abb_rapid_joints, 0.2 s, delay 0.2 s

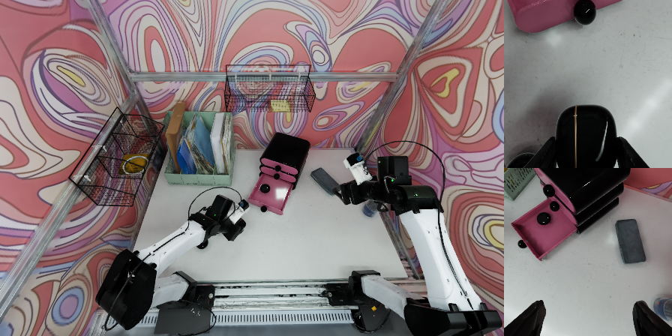R joints 1 63 76 -63 -14 -16, 276 -259 292, 63 26 -73, 38 -93 0, 73. L joints -31 71 38 -26 10 14, 236 127 81, 34 -41 -85, -75 -66 2, 47. Camera -127 67 881, 64 -1 -77, -1 -100 0
T_ROB_R: MoveAbsJ [1.1,62.5,75.9,-62.9,-14.2,-16.4], vmax, fine, tool0;
T_ROB_R: g_MoveTo 72.6;
T_ROB_L: MoveAbsJ [-30.6,71.1,37.7,-26.1,10.2,14.5], vmax, fine, tool0;
T_ROB_L: g_MoveTo 47.2;

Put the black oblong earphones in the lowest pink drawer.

T_ROB_R: g_MoveTo 73.5;
T_ROB_L: MoveAbsJ [-33.0,81.8,49.2,-23.5,12.9,15.4], vmax, fine, tool0;
T_ROB_L: g_MoveTo 30.9;
